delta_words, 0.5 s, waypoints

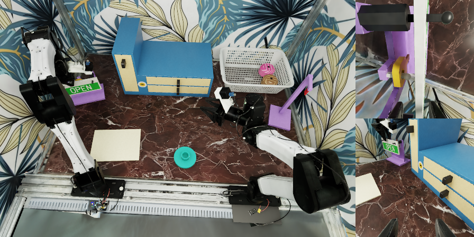R 125 657 462, -85 18 50, 51 0 86, 39. L -446 686 598, -5 99 15, 28 16 -95, 26. Camera 848, 2 86 52, 100 -2 0

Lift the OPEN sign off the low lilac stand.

R open 1 L right 2 down 12 tipnear 1 tipright 1 close 1
